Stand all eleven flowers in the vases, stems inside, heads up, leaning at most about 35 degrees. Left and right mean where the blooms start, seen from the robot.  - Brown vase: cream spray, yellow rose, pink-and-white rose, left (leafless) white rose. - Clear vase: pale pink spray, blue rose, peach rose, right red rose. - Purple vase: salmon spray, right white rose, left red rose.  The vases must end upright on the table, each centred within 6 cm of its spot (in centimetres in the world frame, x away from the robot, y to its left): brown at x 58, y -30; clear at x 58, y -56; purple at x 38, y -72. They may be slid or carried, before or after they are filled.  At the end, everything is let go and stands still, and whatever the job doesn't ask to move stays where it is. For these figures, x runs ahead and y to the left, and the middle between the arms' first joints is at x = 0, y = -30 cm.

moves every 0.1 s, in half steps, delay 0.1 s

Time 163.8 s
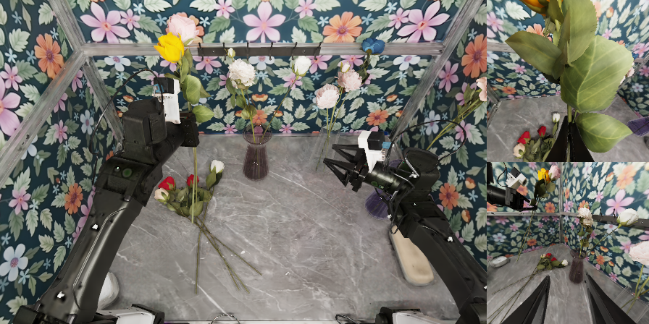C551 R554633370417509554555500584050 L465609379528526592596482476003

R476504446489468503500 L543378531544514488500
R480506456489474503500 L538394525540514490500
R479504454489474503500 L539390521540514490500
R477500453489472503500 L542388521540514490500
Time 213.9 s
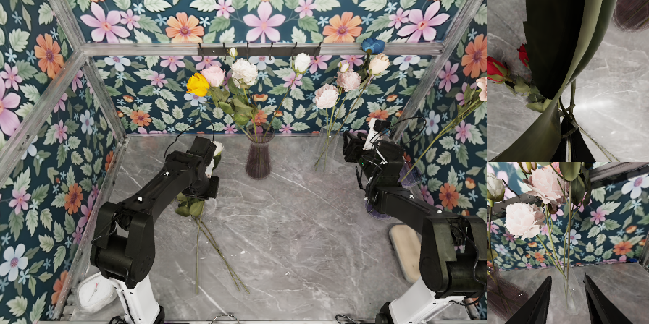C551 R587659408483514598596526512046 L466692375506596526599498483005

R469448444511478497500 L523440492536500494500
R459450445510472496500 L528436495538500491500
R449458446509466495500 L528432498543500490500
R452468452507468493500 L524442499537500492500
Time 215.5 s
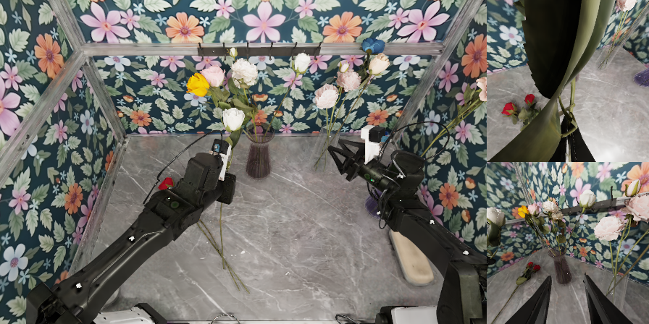C551 R564645386433507574574517565046 L485652364531557576593496464004

R442462442507462493500 L540412495540514481500
R441456441509462492500 L543408493540516481500
R448456445509464492500 L541414491537516481500
R445456442509462492500 L548410487537522478500
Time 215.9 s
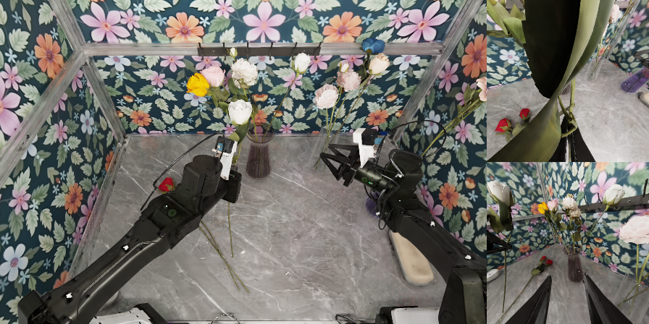C551 R556643380422508562563515577046 L491643362540544580590496457004

R444458438509460492500 L551406484536526477500
R449464444507464493500 L547414486533526480500
R448462439507464493500 L553408480535528478500
R446462438507462493500 L557396476537532475500
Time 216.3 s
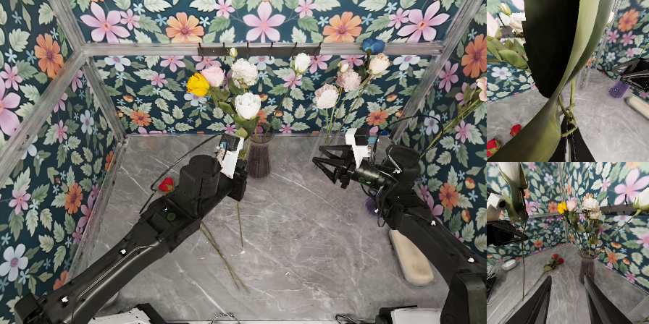C551 R547639375412509547548511587046 L497634360552531580584496446004

R452462441506466494500 L551398479535528475500
R448460436507462493500 L553388477537530473500
R445464434506460492500 L556378475539532471500
R455468444504466493500 L549392479535526475500
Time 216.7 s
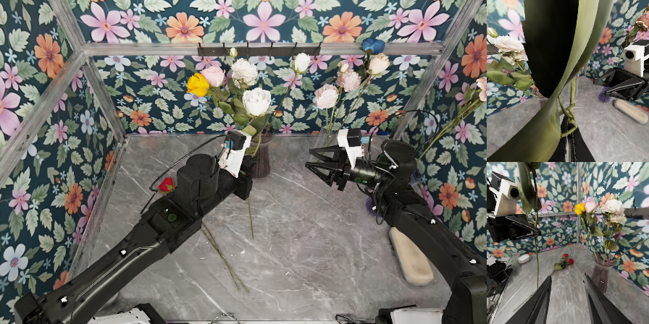C551 R538635368406510532532507594046 L504625357564519574576496435004

R448472445503466494500 L534416484527518479500
R440480449502468493500 L520440492522512485500
R423482454500470494500 L513454496516506488500
R417486463500474494500 L509458497514504489500
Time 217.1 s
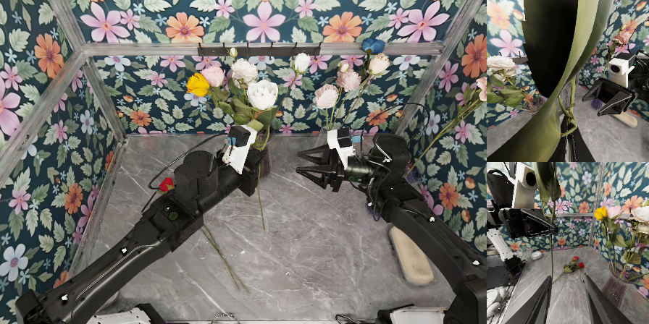C551 R530631363402510519519503598046 L507620356570512571571497430004

R444494479497484494500 L507460499513504490500
R451498492496492496500 L507460499514504489500
R453496500 L507462499513502490500
R448494500 L504470499512502492500
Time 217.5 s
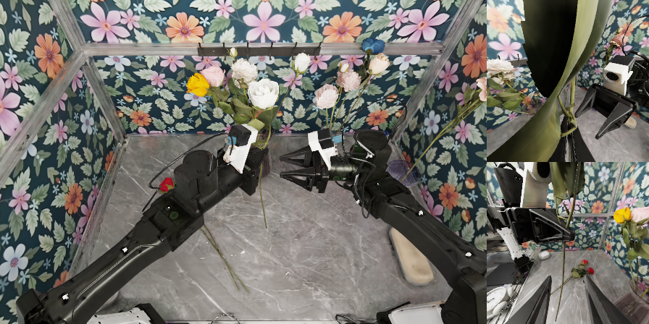C551 R519631359401512508508503600046 L508618356571508570570498429004

R460492502 L501478499507500493500
R470488503 L501488499
R474486505
R472486502
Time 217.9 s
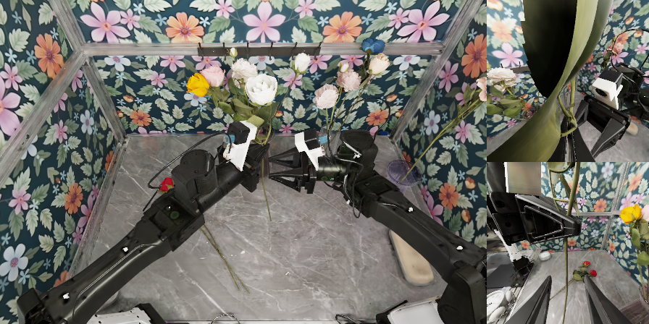C551 R513631360401512507508503600046 L508614356571503570570499429004

R473488504501502499500 L499504501
R476488504 L499506501
R477486502 L499506501
R477484499 L499506501
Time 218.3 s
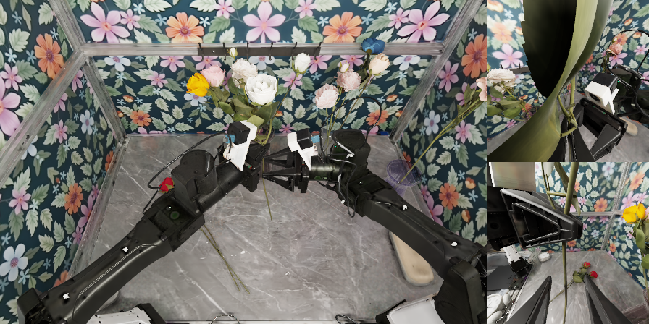C551 R510632360401513507508503600046 L508614355572503570570499429004

R480484500 L499506501
R486484500 L499506501
R492484500 L500504500
R493484498 L500506500
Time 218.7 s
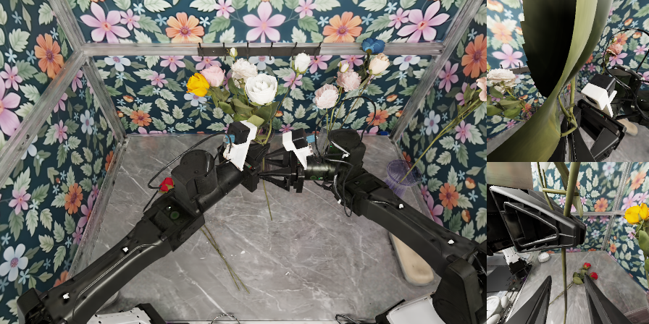C551 R508632360401513508508503600046 L508614355572503570570499429004

R494484497 L500504500
R494488497 L500506500
R497498497 L500504500
L500504500
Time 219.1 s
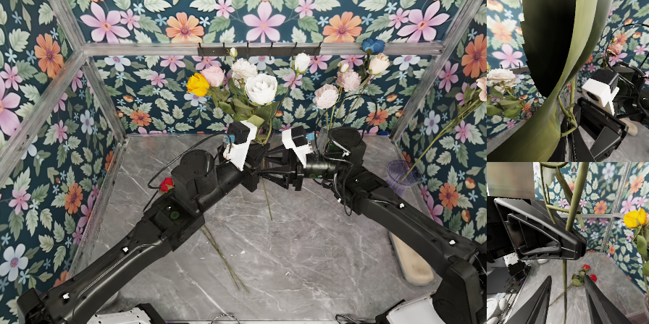C551 R507629360401512508508502600046 L508614355572503570570499429004

L500504500
L500504500
hold
hold
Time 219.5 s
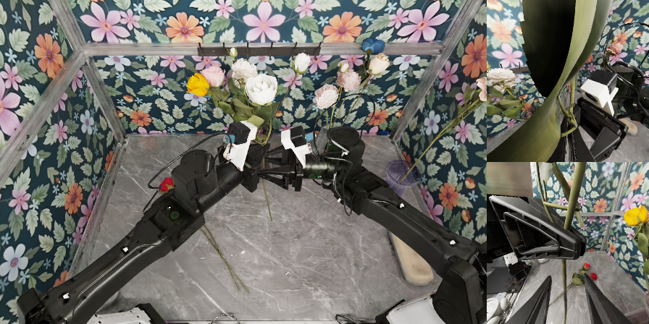C551 R507630360401513508509503600046 L508615356571503570570499429004

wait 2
R500498500501500501494
R501498499501500501494
R501498499501500501489
R501498499501500501489
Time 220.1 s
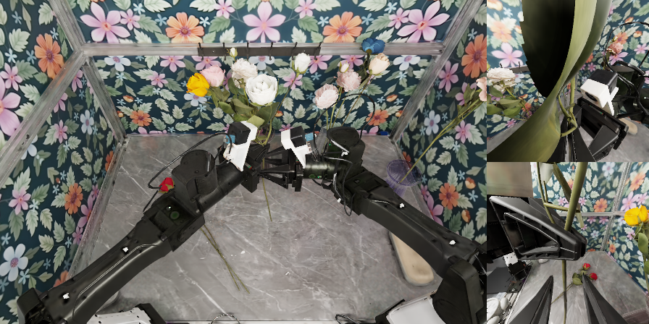C551 R507630360401513508509503600039 L508615356571504570570499429004

R501498499501500501489
R500498500501500501489
R500498500501500501489
R501500499500500500489
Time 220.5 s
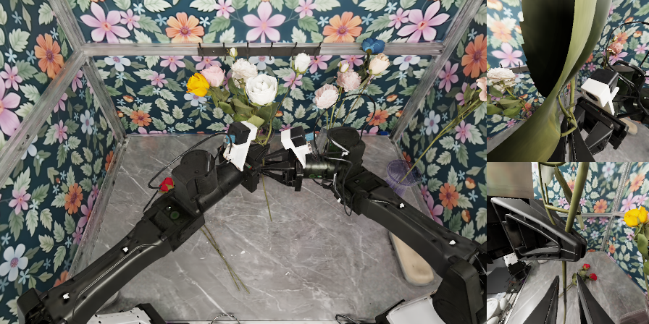C551 R507629360401513508509502600022 L508615356571504570570499429004

R501502499500500500490
R501502499499500499492
R500502500499500499494
R501502501500500500495
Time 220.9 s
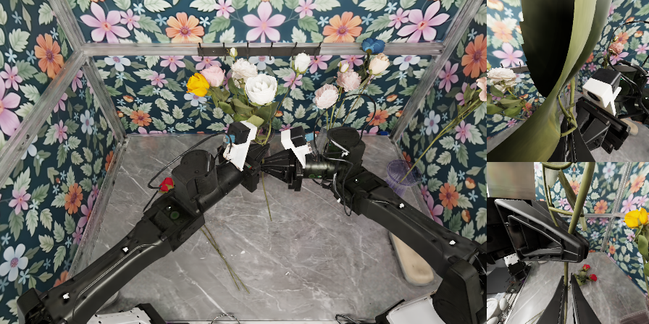C551 R507629360401512508508502600005 L508615356571504571571499429004

R503502503
R503502503
R503502503
R501502501500502500504
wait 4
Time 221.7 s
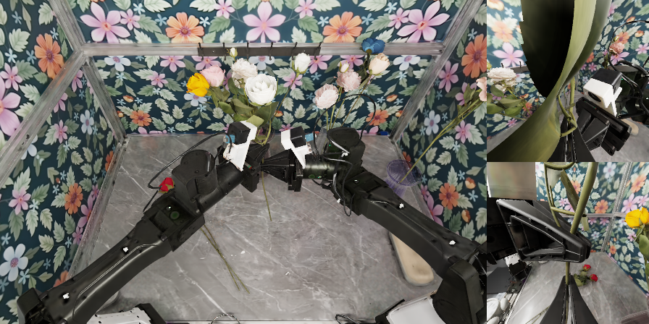C551 R507629360401512508508502600004 L508615356571504570571499429004

L500500500500502500526
L500500500500500500526
L500500500500500500517
hold
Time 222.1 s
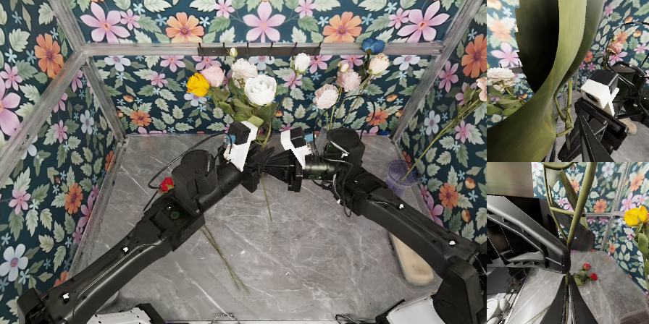C551 R507630360401513509509503600004 L508615355572504570570499428029

R500496497
R500496497
R500496497
R500496497
R515476513 L481500485
R532454528 L464500468
R532448531 L460500464
R539448526499502499500 L452506458496498501500
R542466524494506497500 L450518459491496503500
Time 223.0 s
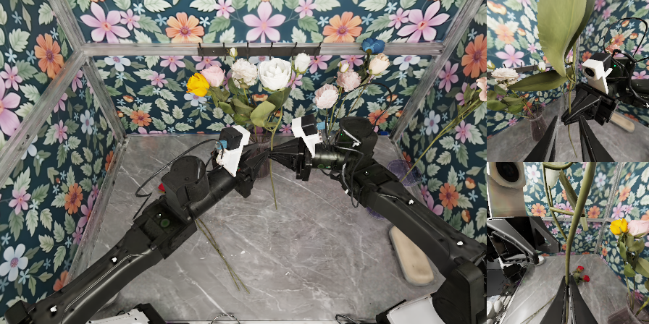C551 R512621364401510513513498599004 L504613351572502570570499428029

R534484518490506496500 L461534471489496505500
R546478514492518497500 L461554485476486506500
R558470503496528498500 L462572498464480506500
R572456498500538500500 L462592509453472509500
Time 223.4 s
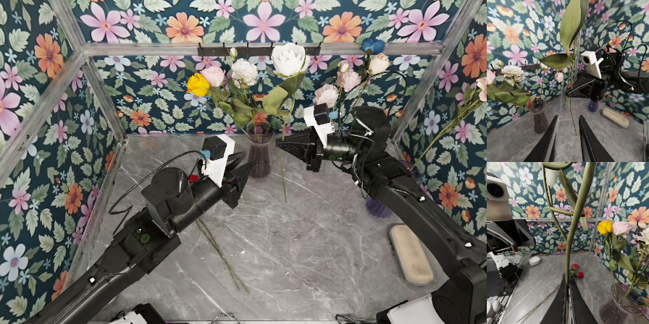C551 R519618368403512519519500598004 L498614345570504571571496430029

R581454498503546500500 L461600515449468510500
R582468508500550500500 L463600516447466509500
R580486518494552500500 L460598516449464507500
R581494525492554500500 L460594516449464507500
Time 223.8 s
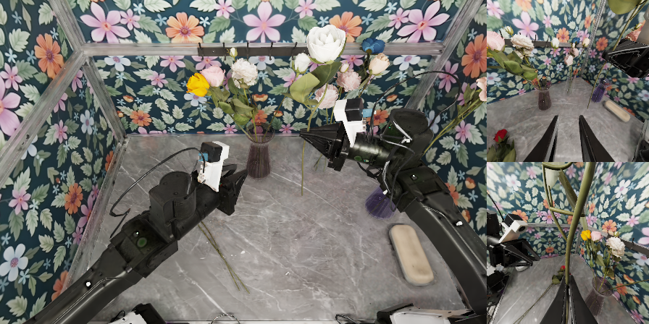C551 R533606364409507540539493592004 L493626347560523577580483442029

R583492526492554500500 L460588516450464506500
R586488523492554500500 L459582515450464506500
R587484522493556501500 L457574513453464506500
R589480521496556501500 L456572512453464506500
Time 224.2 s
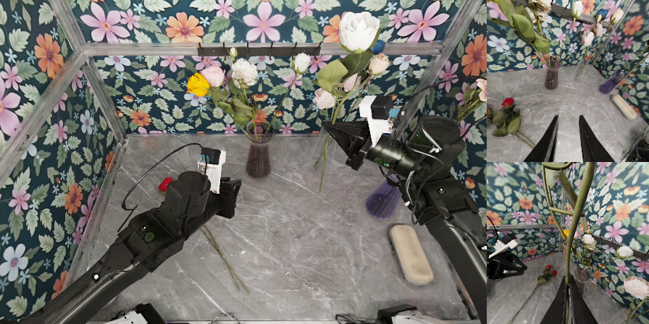C551 R547602364422506562562492578004 L489639348548544576588474460029

R590472519497556503500 L454574510453462506500
R593466516500556503500 L450578511453462506500
R593460514501556501500 L450578509452462507500
R593456511503556503500 L450576509452462507500
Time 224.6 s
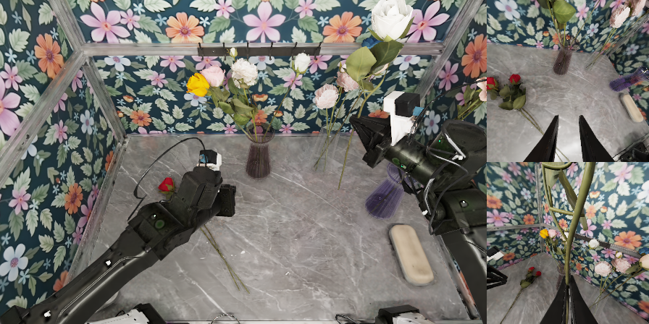C551 R562598364444506582582493557004 L484652350534564569594469484029

R595456509503556503500 L453574506452464507500
R596456508504556502500 L453576503453464506500
R599458508504556502500 L455578499450466506500
R597458507504556502500 L456578497450466506500
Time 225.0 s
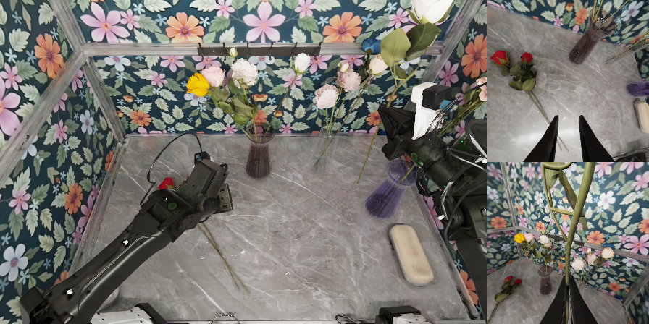C551 R576591363467503594594492533004 L479663353520579558595470507029

R597458507504556502500 L458576496450468506500
R599460508504554502500 L459576495450468506500
R603468515504554502500 L459574492449468504500
R603484529503550503500 L461574491448468506500
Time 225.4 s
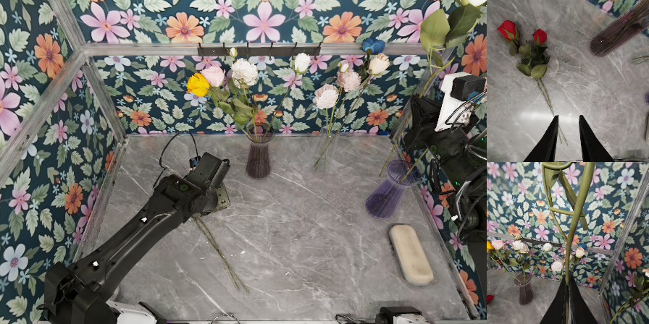C551 R590585361493499600599491507004 L474674355511590541593476528029

R599496538501544501500 L461574488448468506500
R592506545503536503500 L461574485448468506500
R584506547507530502500 L458574482446468507500
R554496534508518500500 L467550479459478506500
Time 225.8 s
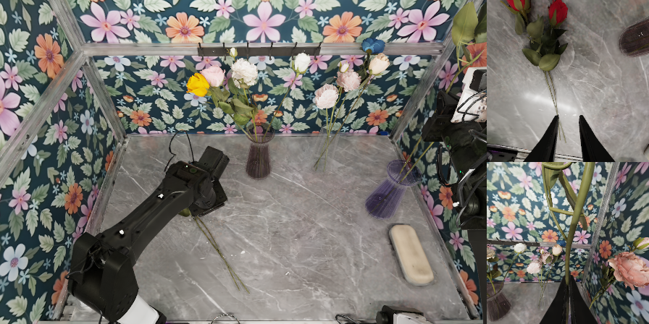C551 R604587365514501599599492486004 L470685358505597522587485547029

R544504538508512500500 L469544477460480505500
R541506538508510500500 L471540475463480505500
R541510541508510500500 L471540478462480506500
R527508535506506500500 L474536475467484506500
